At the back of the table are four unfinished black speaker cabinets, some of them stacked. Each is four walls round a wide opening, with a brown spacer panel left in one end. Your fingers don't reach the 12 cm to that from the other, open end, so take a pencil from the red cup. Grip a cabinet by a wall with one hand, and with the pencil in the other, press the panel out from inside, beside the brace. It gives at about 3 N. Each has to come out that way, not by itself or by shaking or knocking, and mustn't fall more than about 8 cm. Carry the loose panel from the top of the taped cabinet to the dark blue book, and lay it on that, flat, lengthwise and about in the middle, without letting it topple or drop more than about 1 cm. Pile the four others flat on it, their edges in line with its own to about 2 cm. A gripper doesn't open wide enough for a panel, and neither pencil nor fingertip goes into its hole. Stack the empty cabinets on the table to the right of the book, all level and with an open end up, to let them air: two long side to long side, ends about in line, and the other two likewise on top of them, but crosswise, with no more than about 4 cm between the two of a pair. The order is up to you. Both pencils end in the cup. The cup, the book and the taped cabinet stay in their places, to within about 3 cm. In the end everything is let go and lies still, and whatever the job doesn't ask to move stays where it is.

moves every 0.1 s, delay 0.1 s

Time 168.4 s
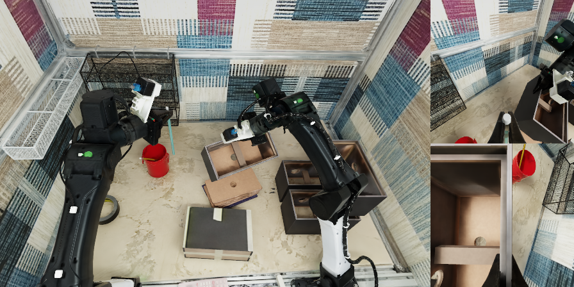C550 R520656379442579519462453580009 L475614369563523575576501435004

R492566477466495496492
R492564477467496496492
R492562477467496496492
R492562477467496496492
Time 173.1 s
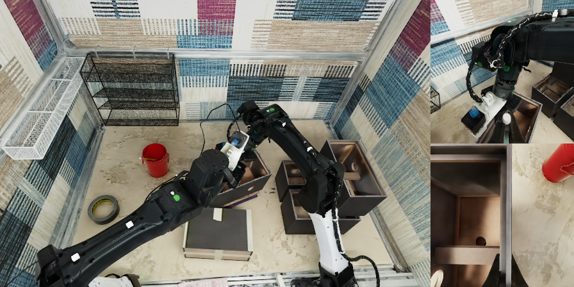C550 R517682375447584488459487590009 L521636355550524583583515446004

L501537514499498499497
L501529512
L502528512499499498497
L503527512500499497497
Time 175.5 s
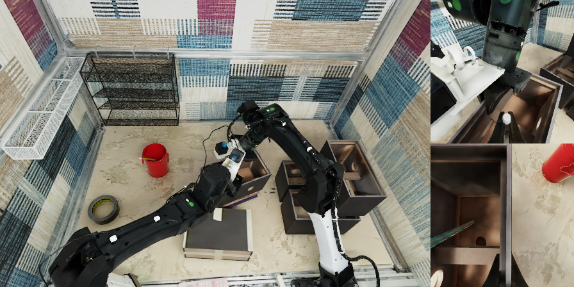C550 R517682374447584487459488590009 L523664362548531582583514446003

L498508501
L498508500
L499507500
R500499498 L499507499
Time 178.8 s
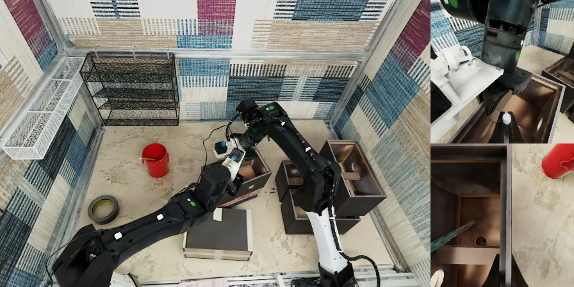C550 R518681376450586489459487590009 L523664364547528584584514448003

R498490496498500504492 L490553489485501515497
R498492496498500504492 L490550489486501514497
R500502501 L492531491490501509497
R502504502 L493532491490501510497
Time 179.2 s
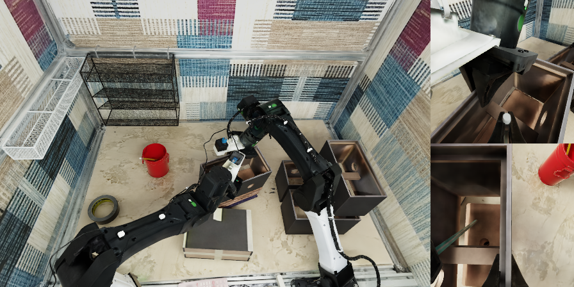C550 R517677374447584488459487591009 L522669364546534582584515447003

R501504502 L493531491490501509497
R501504502 L493531491490501509497
R502504502 L493531491490501509497
R502503502 L493531491490501510497
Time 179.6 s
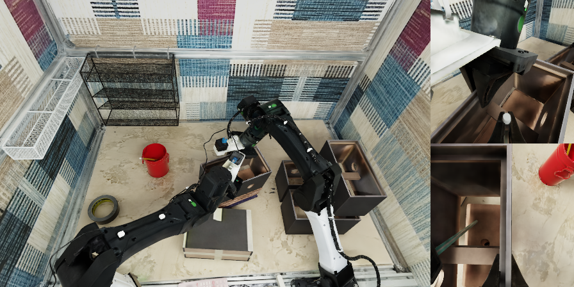C550 R517678374446583487460488591009 L522669364546534582584515447003

R502502503 L493531491490501510497
R501499503503499499492 L493531491490501509497
R501499503503499499492 L493531491490501509497
R501499503 L493531491490501510497
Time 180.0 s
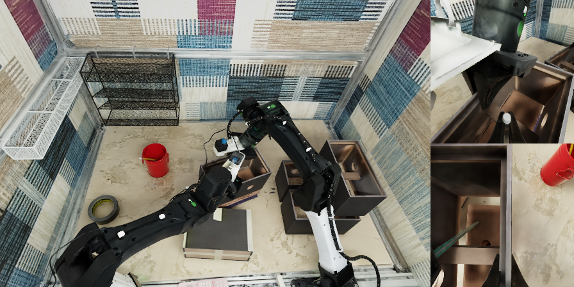C550 R517678374446583486459489591009 L522669364546534582584515447003

R502499503 L493531491490501510497
R502500503 L493527492491501508497
R502501502 L494522492493501507497
R502501502 L496509493495501504497
R502502501 L497496495498501501497
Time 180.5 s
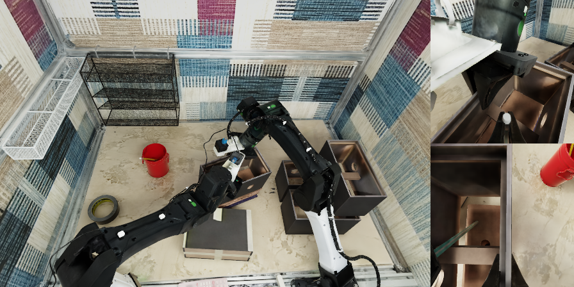C550 R517678374446583486459488590009 L522669364546534582584515447003

R503502501 L498481495501501498497
R503503500 L499466495504501495497
R503504499 L500460496506501494497
R503505499 L500447493507501493497
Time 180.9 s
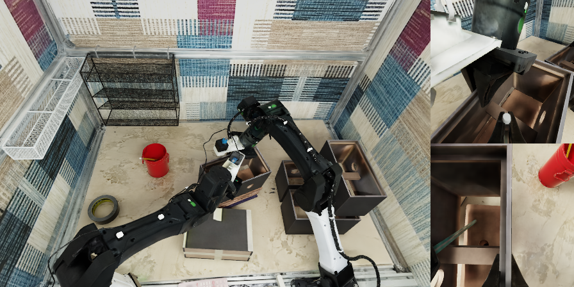C550 R517678374445583487459487590009 L522669363546535582583516447003

R503506500 L501432491508501492497
R503506501 L501418489510501490497
R503505500 L501423492511500489497
R503504501 L501437492510500490497
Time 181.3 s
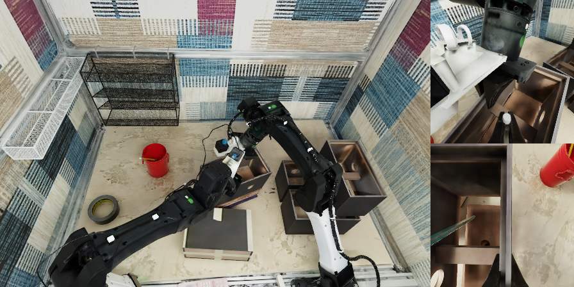C550 R517679374446583487458488590009 L521659361546533582583515447003

R502502501 L500440491509500492497
L499432490509500492497
L499415488511501489497
L498423489511500489497
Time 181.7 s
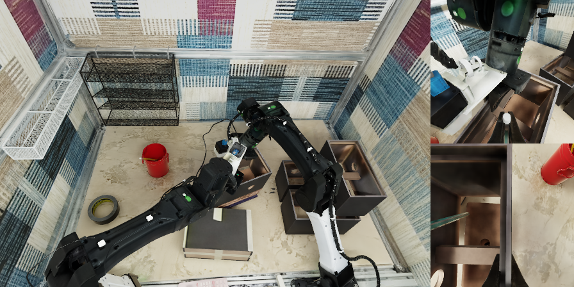C550 R517679374447584487459487590009 L522653360547534582583516446003

L496438490510500490497
L496439489509500491497
L497431487509500491497
L497415485511500490497
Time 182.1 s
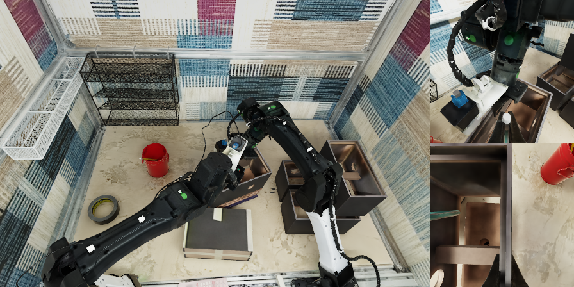C550 R517679374447584487459487590009 L521645358547532582583516446003

L496425487511500490497
L494444490509500491497
L493448489508500493497
L493435486509500492497
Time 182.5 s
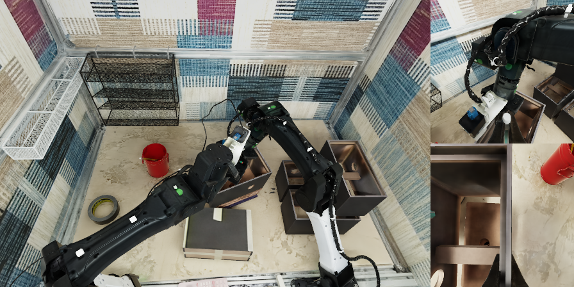C550 R517679374447584487459487590009 L522634356548528583583515447003

L493419484511500490497
L494429486510500490497
L484446497507499493497
L474460508504498496497
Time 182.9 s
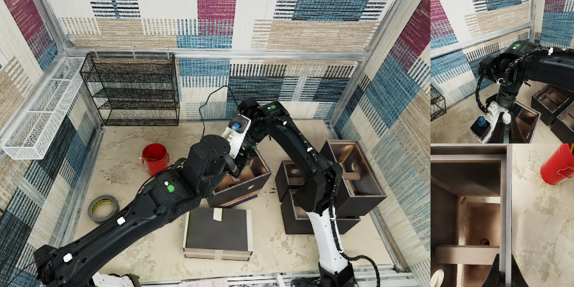C550 R517679374447584487459487590009 L521621354550522584584514447003

R502497500500502500492 L467467516502498496497
R504496501500503501492 L464470521502498495497
R506494502499504501492 L467476519501500495497
R504496501499504501492 L481476509503503495497
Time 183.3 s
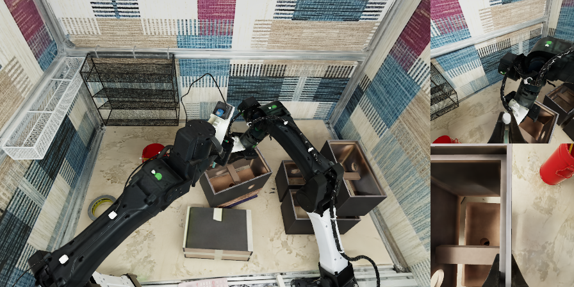C550 R518677374447584489459486590009 L508621364542528587588513454003

R508495504498507501492 L483475509504504495497
R511493505497510502492 L481474511504504495497
R514490505497512503492 L473474518504502495497
R510492505497510503492 L481471512505502495497
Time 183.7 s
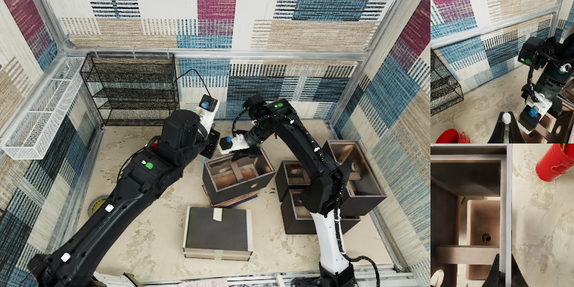C550 R523674375445583492467487593009 L498625372538534586589511456003

R511489507498512505492 L484471510506504495497
R513487509498514506492 L483471512506504495497
R516484510497516507492 L476472518506503495497
R509487508497512506492 L482470513507503496497
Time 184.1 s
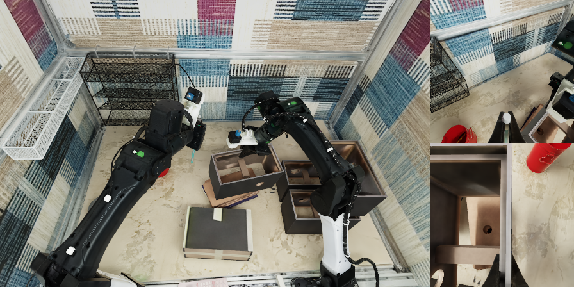C550 R529670376444583498477487596009 L490627378537538585590508457003

R509486510498513507492 L485471512507504497497
R509487509497514508492 L484471513507504497497
R511486509497516508492 L478471519507503497497
R505488508498513508492 L482471514507502498497
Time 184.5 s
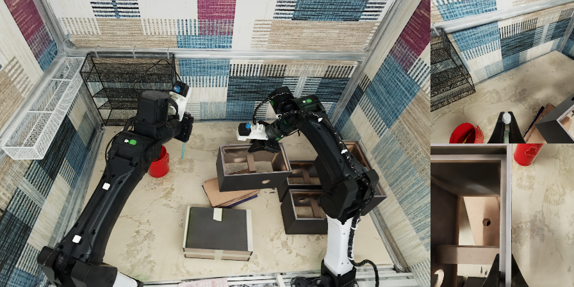C550 R536664377442581506493488599009 L480630386535542584591505459003

R505488509499514508492 L486473514507503498497
R505491510499515507492 L485474515507504498497
R508492511498517507492 L478475520507503499497
R503495512499513506492 L483474515508502499497
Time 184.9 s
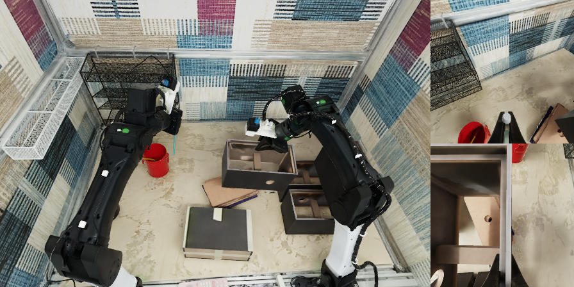C550 R540660375441580511505490599009 L473633392534545583592503461003

R504496513500515505492 L488479515507503500497
R506497513501517504492 L490482516507503500497
R509499512500519503492 L487484522507503500497
R511497512500520503492 L483491525507501500497
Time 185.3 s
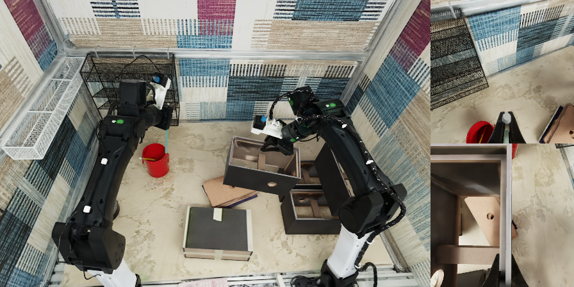C550 R544658372443581516519493598009 L466638399532549581593502462003

R511495515501521503492 L487495526507501500497
R511495517502521503492 L491495526508502500497
R505498521503516503492 L497484520510503500497
R504498521503516503492 L497484522511502501497
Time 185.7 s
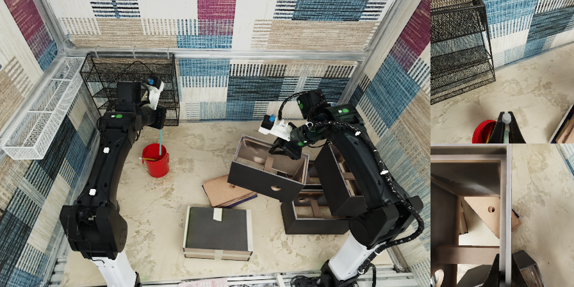C550 R550656369448582523535496593009 L460649406530556578593500465003

R505499521503517503492 L496485524512502501497
R508498520503520503492 L494491530511501501497
R506497522504516503492 L495487526511501501497
R510494521504520503492 L499478518512502501497
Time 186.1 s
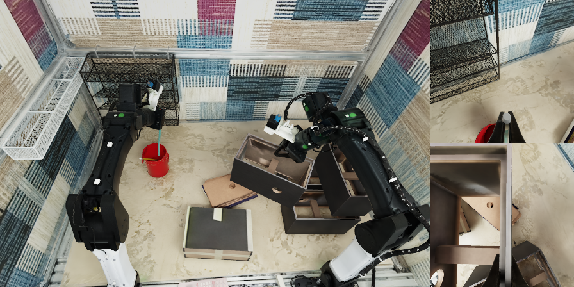C550 R554655367452583528549499587009 L457659412528559575594499466003

R513493519504524502492 L503464511514503500497
R518493516502528501492 L504456508516503500497
R521492514502531501492 L504457508515503500497
R521491515502532501492 L504457507515503500497
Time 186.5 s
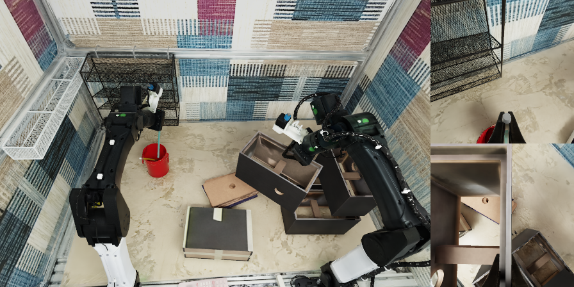C550 R560652363460585535565500576009 L457659413528559576594499466003

R522493515502533501492 L504458507515503500497
R524496517502533500492 L504461506514502500497
R525498519503534500492 L503468503511502500497
R529503522504534500492 L502476500507501500497
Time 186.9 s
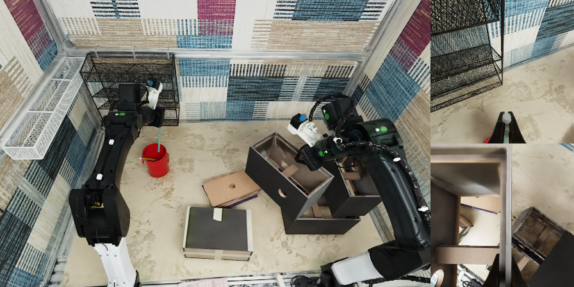C550 R567650357471587540583502555009 L458653415530552580593502464003

R533506524505534499492 L502483498504501500497
R538510527507534499492 L501490497
R539512530509533498492 L500498498
R528508535510525498492 L500504499
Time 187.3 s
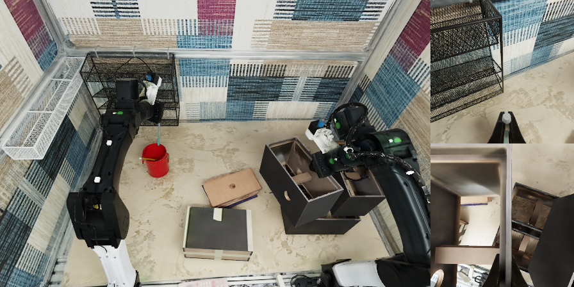C550 R580654350487590541597503525009 L458647415530548582593504463003

R524505540512522498492 L500506499
R521503544514520498492 L500506499
R516501545514517498492 L500506500
R515499545514514497492 L500506500
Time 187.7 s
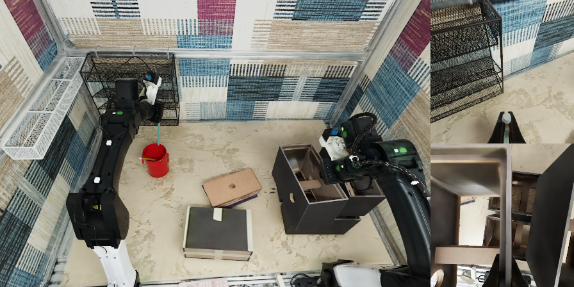C550 R585657348493591541599503512009 L458647415530548582593504463003

R512496546515512497492 L500505499
R512498547514509497492 L500505500
R512499547514508497492 L500505500
R513501548514506496492 L500504500
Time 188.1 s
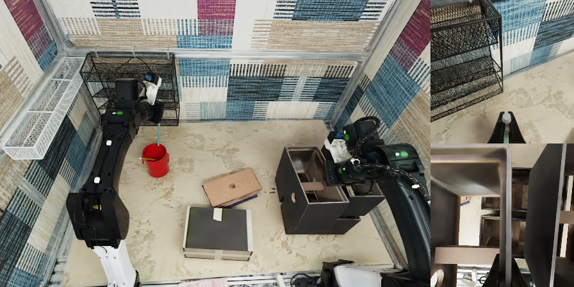C550 R588658348495591541600503506009 L458648414530549582593504463003

R511502549515505496492 L500503501
R510502549515503496492 L500503501
R508498549515502496492 L500503501
R507497549515502496492 L500502501
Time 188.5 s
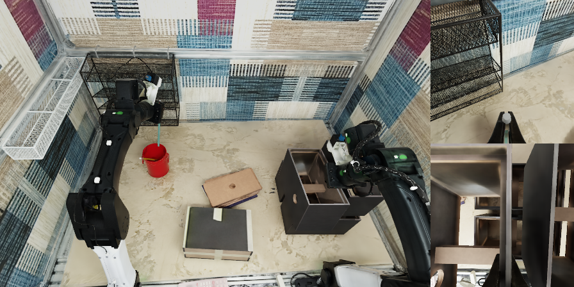C550 R590661348497591540600502503009 L458648414530549582593503463003

R506498549515502497492 L500502501
R506500548515502497492 L500502501
R506500548515501497492 L500502501
R505497547514501497492 L500502501
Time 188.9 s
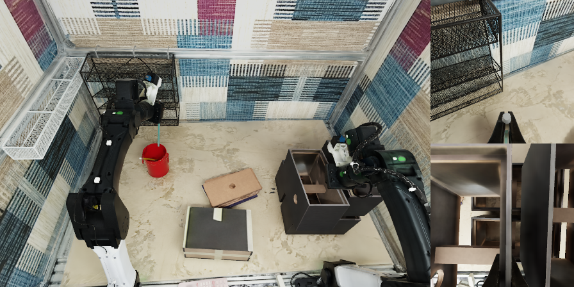C550 R591663348497591541600502502009 L458648414530549582593503463003

R504494548515501497492 L500502501
R503492548515501497492 L500502501
R503492548515501497492 L500502501
R503493547514501497492 L500502501
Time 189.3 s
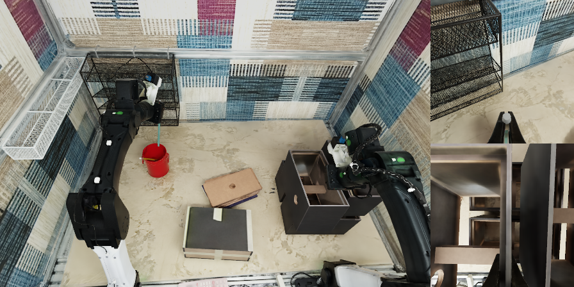C550 R591664348497591541600502503009 L458648414530549582593503463003

R503493546514501497492 L500502501
R503493545514501497492 L500502501
R503493543513501498492 L500502501
R503491537513502498492
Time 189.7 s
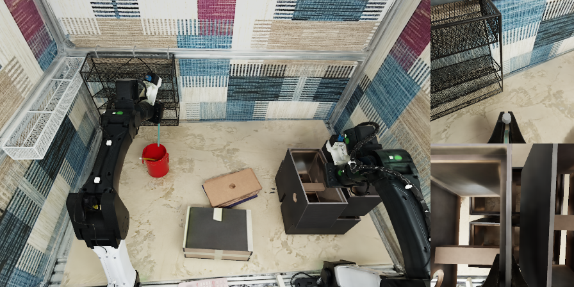C550 R591664352498590543600501503009 L458648414530549582593503463003

R503490530512502498492
R502489523511501499492
R501489518510501500492
R499489514509500501492
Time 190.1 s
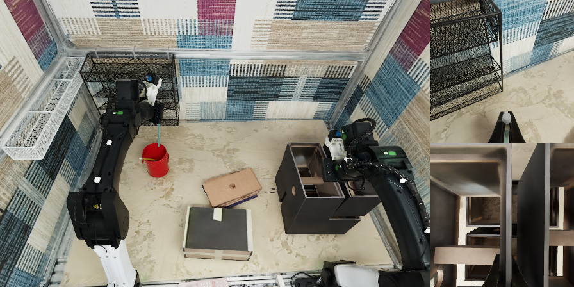C550 R592664357500588547600499502009 L458649414530549582593503463003

R499491512507500501492
R499492509506500501492
R499493506504500500492
R499495503503500500492
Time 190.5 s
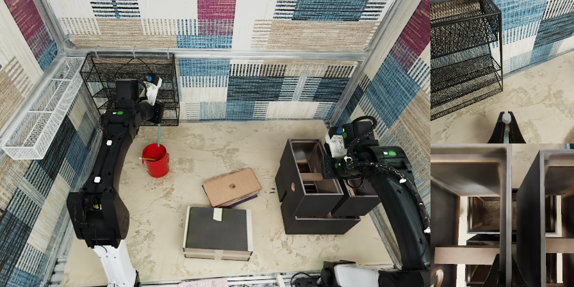C550 R592663360500586551600499502009 L458649414530549582593503463003

R499496501
R500497501
R500497500
R500497500
R501500501 L500504500
R502503502501499501492 L500508500499499501497
R501507502 L500520499498499502497
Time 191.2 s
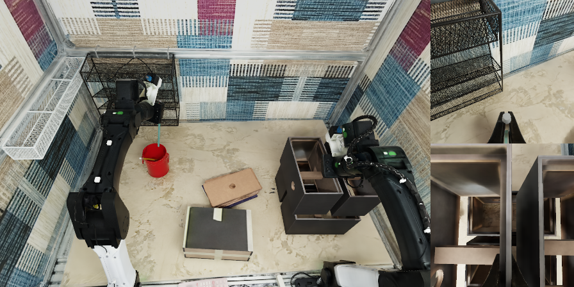C550 R592663360500586552600499502009 L458650415530550582593503464003

R501511501 L499531499496499502497
R499512499 L498541498495500503497
R497510498501498502492 L499540499496500504497
R497505498502498502492 L499529500498500503497
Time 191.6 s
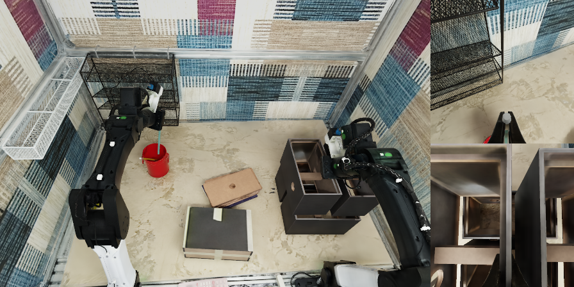C550 R593666361501585552600498502009 L457662414528556578593502465003

R497505497500498502492 L499528500499500504497
R497506497 L500531500499501504497
R496506497 L500539498498501504497
R496506497 L500541497497501504497
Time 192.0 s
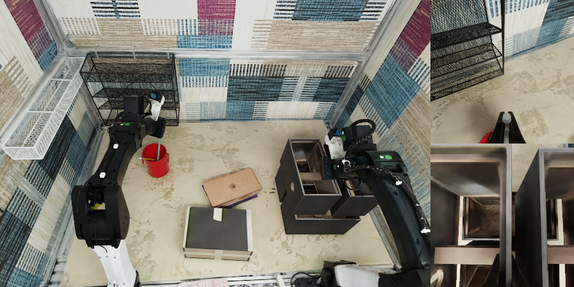C550 R593667361500585553600499502009 L456674413526560575594503465003

R497505497499498502518 L500536498498501503497
R497506497499498502518 L500532499499501503497
R497508495498498501515 L500523500
R501527483485499498500 L501517500
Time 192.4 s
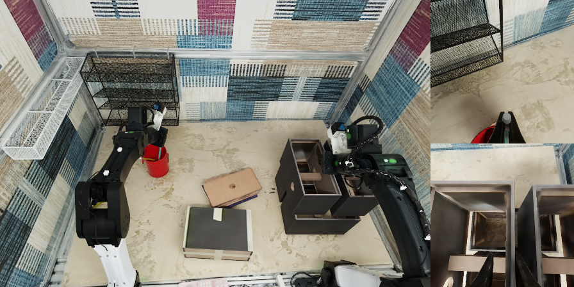C550 R591657366495573568600503504026 L456683412525563573594503465003

R504541479478500497500 L501509501
R505541477478501497500 L501506501
R504532474481500497500 L501504500500501501537
R504522473484500497500 L501505499499501501537
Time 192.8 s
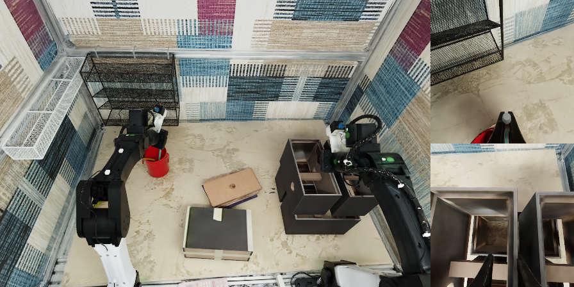C550 R591663366495579562600503504026 L456684412525562574594504465027

R504508475487500497500 L501506499499501501524
R504500475489500498500 L501505499
R503489475490500498500 L501503497
R503483474491500498500 L500500495
